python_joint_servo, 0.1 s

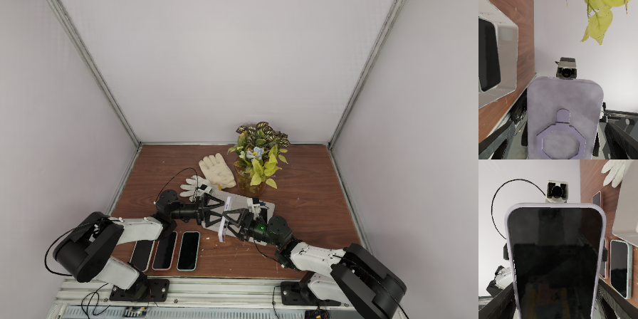R joints 43 71 13 56 -26 90, 196 -13 190, 35 94 -4, -3 -4 -100, 77. L joints -29 89 27 58 59 -91, 232 13 188, 4 -100 -4, 8 -4 100, 94. Camera -111 -77 880, 65 3 -76, 2 -100 -2
right.servo_j([0.749, 1.244, 0.225, 0.975, -0.456, 1.579])
right.gripper.move(0.077)
left.servo_j([-0.511, 1.545, 0.466, 1.014, 1.031, -1.595])
left.gripper.move(0.094)

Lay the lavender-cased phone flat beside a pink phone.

right.servo_j([0.744, 1.246, 0.237, 0.991, -0.444, 1.580])
right.gripper.move(0.035)
left.servo_j([-0.537, 1.561, 0.499, 1.053, 0.997, -1.583])
